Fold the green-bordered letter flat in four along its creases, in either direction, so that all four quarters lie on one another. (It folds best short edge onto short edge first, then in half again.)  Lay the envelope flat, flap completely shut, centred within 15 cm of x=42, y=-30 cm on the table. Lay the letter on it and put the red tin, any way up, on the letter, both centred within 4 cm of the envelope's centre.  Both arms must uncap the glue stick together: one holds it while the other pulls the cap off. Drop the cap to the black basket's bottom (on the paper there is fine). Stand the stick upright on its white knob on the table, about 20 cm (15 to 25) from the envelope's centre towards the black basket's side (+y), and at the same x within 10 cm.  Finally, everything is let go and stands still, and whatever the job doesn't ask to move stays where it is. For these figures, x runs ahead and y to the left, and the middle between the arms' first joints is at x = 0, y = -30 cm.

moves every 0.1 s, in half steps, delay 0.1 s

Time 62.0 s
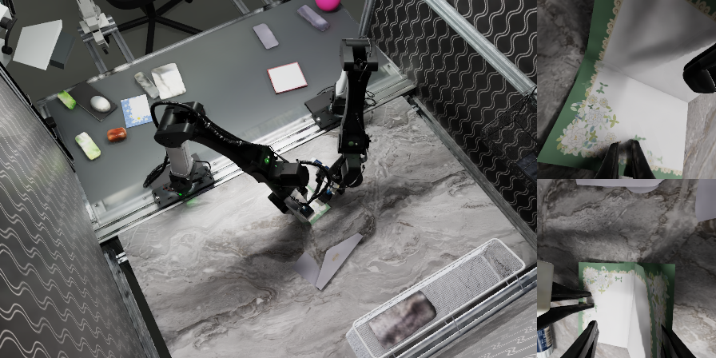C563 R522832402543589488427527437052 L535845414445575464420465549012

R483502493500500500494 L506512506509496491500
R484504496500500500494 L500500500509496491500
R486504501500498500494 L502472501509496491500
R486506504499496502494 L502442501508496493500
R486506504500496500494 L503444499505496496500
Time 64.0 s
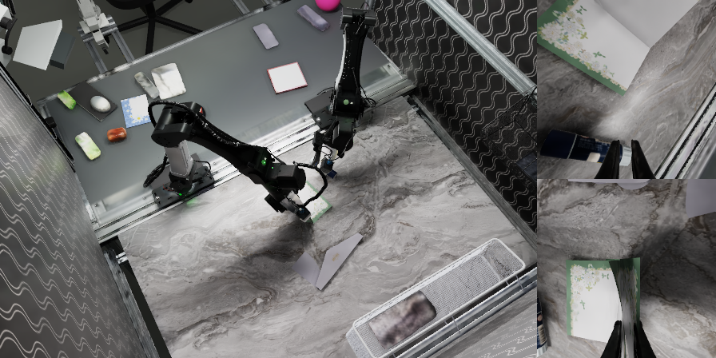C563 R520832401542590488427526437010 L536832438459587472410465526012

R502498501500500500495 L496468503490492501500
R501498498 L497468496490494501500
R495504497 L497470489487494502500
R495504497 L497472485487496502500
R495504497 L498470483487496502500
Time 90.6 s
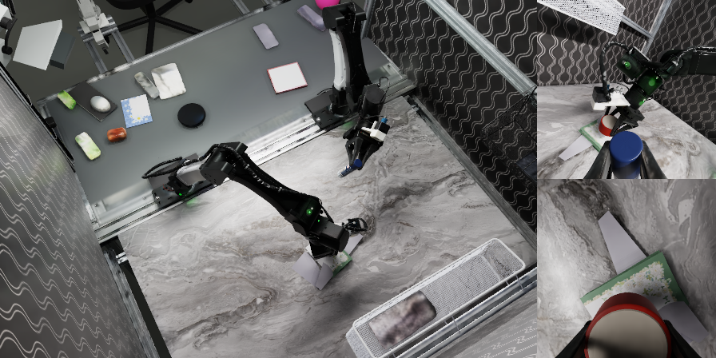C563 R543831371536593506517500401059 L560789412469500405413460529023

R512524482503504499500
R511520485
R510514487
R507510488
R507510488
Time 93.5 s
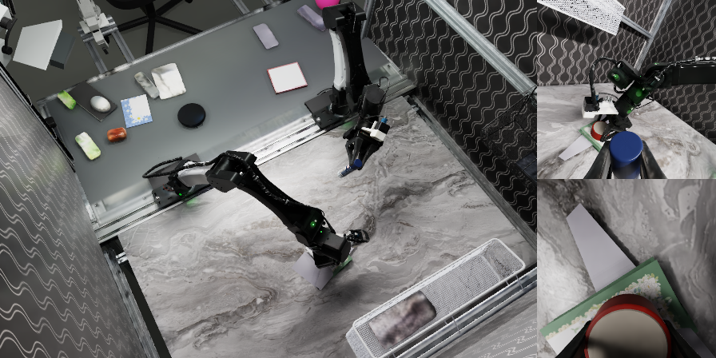C563 R546842367538592505514500401059 L560789412469500405413460529023

R491522509503500504523
R488522509502500505524
R488524509502500505516
R485524510503500506500
R487520507502500505500
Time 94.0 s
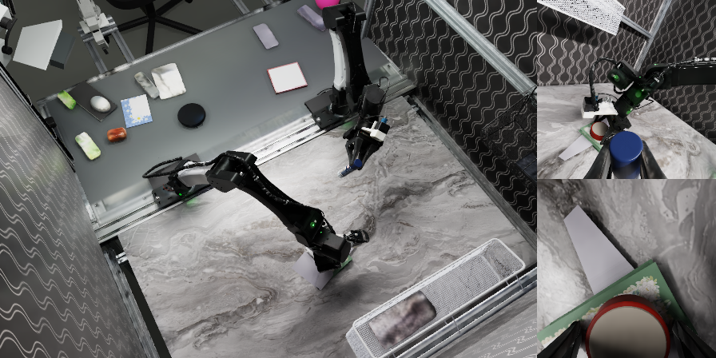C563 R546843367539592505514499401081 L560789412469500405413460529023

R491510504
R496502503
R496498500
R496462500
R496426500
R497396517510492494500
R504372530520484484500
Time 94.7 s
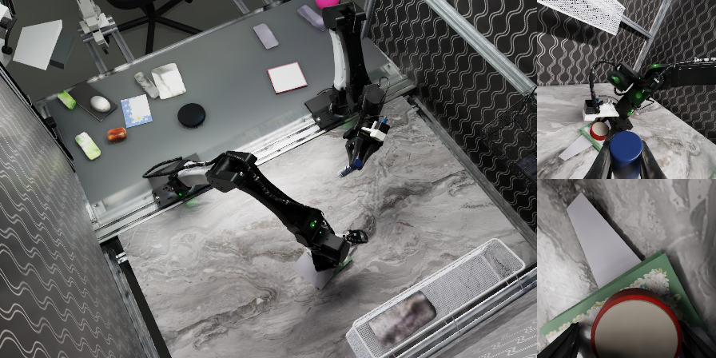C563 R545842368536593507514502401081 L560789412469500405413460529023

R504366550529476477495
R501360564532472472495
R501354572534468468491
R503350577533466466494
R505350581534466464491
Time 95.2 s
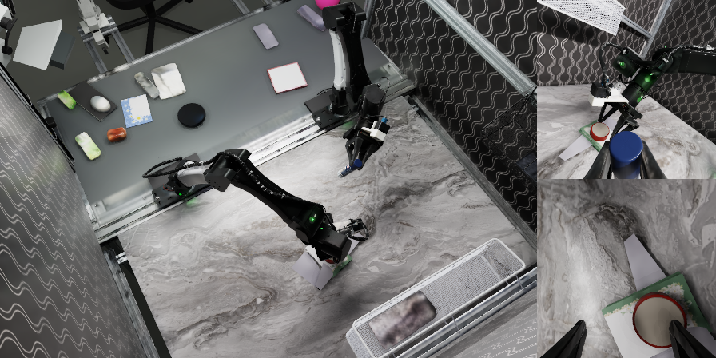C563 R547827377543586528526518405073 L560789412469500405413460529023

R502354583536466465494
R500356590536466465491
R503356593537466463494
R503368598537466466500
R505374606539466467500
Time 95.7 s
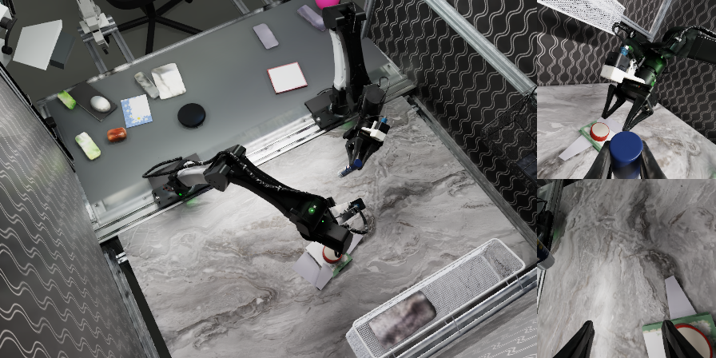C563 R550809388550569552545530416061 L560789412469500405413460529023

R505400594534470471500
R503432577530476480500
R501456556524482486500
R502466542518486487500
R501468535516488488500
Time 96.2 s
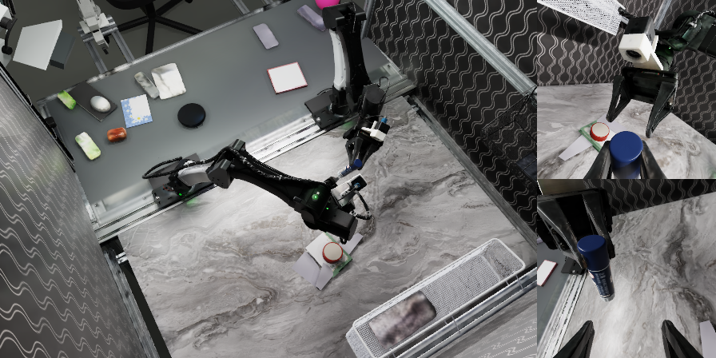C563 R552797401550553568560536428061 L560789412469500405413460529023

R502470533513488489500
R502472533512488491500
R503474531512490491500
R502474529509490491500
R499474522509492491500
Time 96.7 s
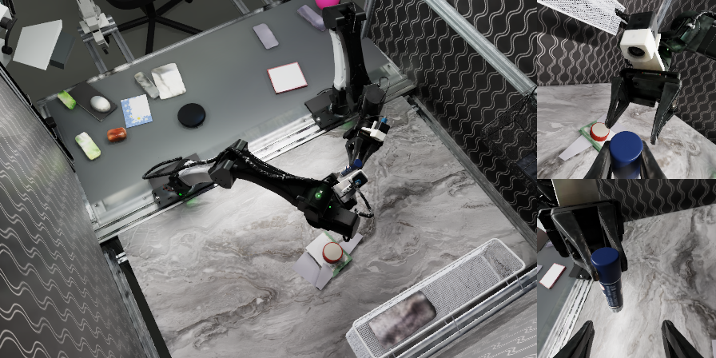C563 R553795405549548573564538433061 L560789412469500405413460529023

R497476517507494492500
R497478514506494494500
R497480514506496494500
R497480514506496494500
R496482511505496496500
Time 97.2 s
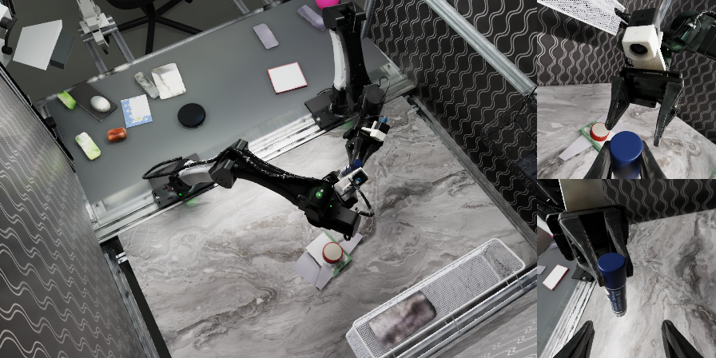C563 R553794406549545575565538434061 L560789412469500405413460529023

R497484510
R497488505
R499490502
R498496499
hold
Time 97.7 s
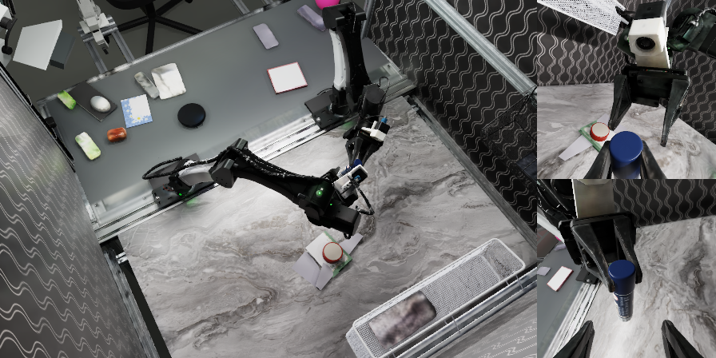C563 R553792408548543576567538436061 L560789412469500405413460529023

hold
hold
R503512511498500499500 L500500500500500500490
R506522526497500496500
R511532538
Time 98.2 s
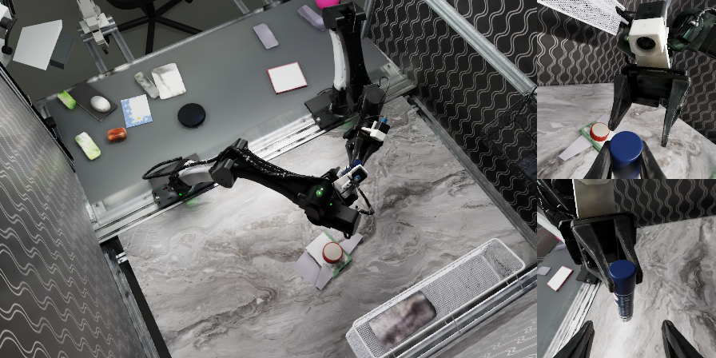C563 R553794408548543577567538437061 L560789412469500405413460529023

R516520545495502493500
R525500537493504487500
R527490529493506487500
R526488515492506489500
R520490509493506492500
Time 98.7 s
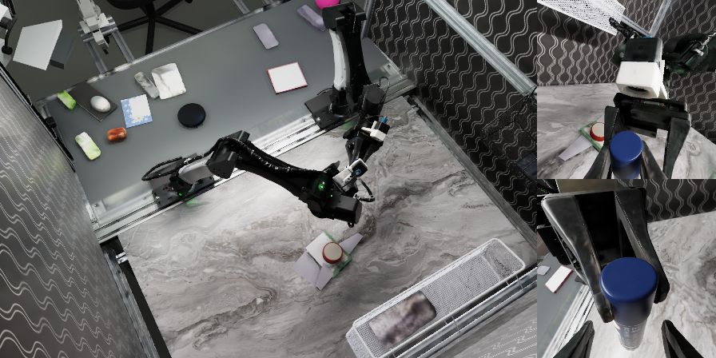C563 R555801418546542578569539439061 L560789412469500405413460529023

R512490502494506494500
R505492498495506497500
R502490497495506497460
R500490496495506497460
R498490495494504499460
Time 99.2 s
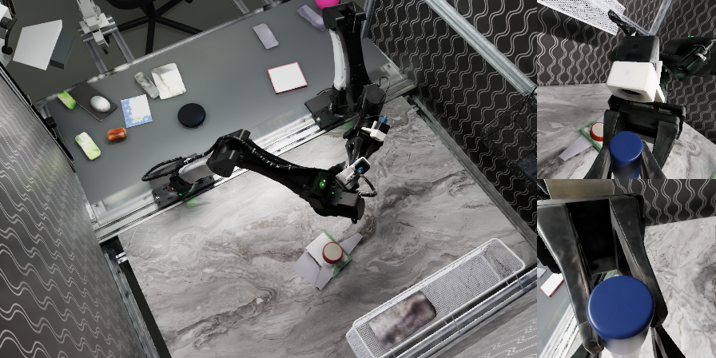C563 R557801419547541578569538438033 L560789412469500405413460528023

R501488494492504498477
R501490494494504499478
R501492494497504498478
R502494497497502498478 L501504498
R502498497 L501508498
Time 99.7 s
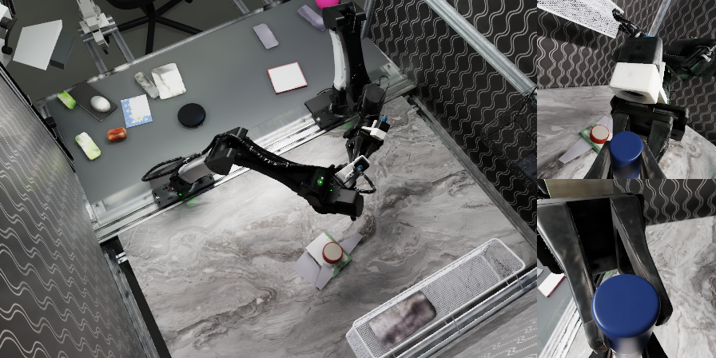C563 R557800419549543576568536436024 L560788412469498405413461529023

L501510498
L504498497
L509486496
L514474496
L516462495
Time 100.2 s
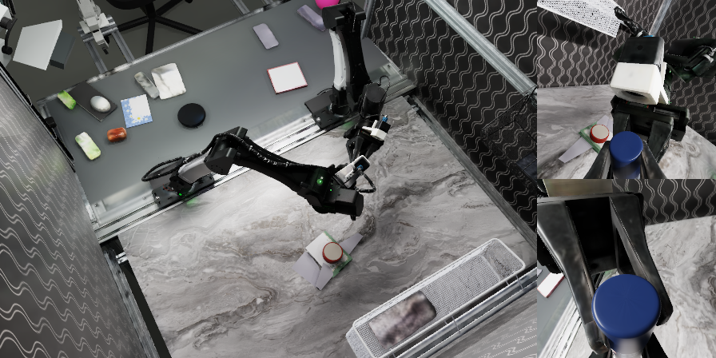C563 R557800419549543576567536436024 L560787412468500405413460529023

L521454496
R498504499 L524448495
R498512499 L522454494496496503490
R496516500 L521462496496494503490
R502520497498504499490 L530474517502488501490
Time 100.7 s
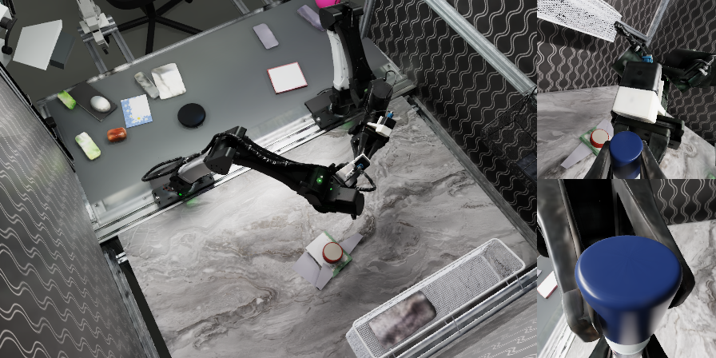C563 R558799419550543575568534436024 L562781411467500406413461530023

R506526494501508498490 L545472534508482498490
R509530491500510496490 L560456548508478493490
R517516486499514490490 L564448541509478491490
R522506485499514486490 L565462532516480493490
R523500483497516485490 L564476524521480496490
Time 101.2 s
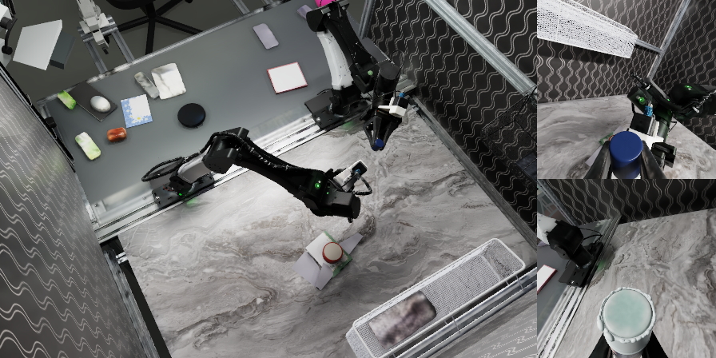C563 R557807418552545573566533433024 L573770418481500402408464517023

R522492485499512486490 L543494517517488498490
R525494484498512487490 L542490514515488497490
R528496483499514486490 L550482514514486496490
R530502483500516488490 L566464514513480493490
R524498486501512489490 L547470510510486494490
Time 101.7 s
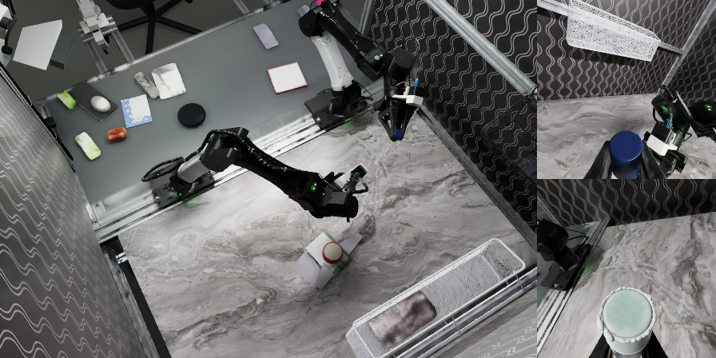C563 R560811416559544568563527427024 L586764422495509401406466502023

R528494486500512488490 L546476507512488495490
R528498486500512488490 L556480506514486496490
R528508486500514488490 L574468507513480493490
R525506489500512491490 L552476506510486494490
R527506488501512489490 L550476505510486494490
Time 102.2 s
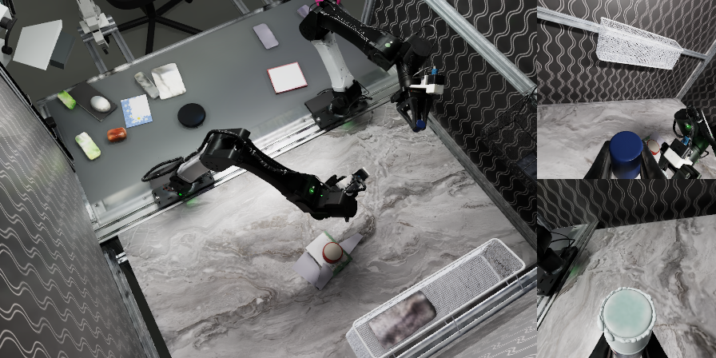C563 R564813414565543563560522423024 L598756423507514401405470489023

R530508487501514489490 L559476505512482495490
R533516486501514489490 L579466505511476492490
R526516490502512492490 L560476504508482493490
R530518492502512492490 L560480504510482494490
R532530493502512492490 L568478501512480495490
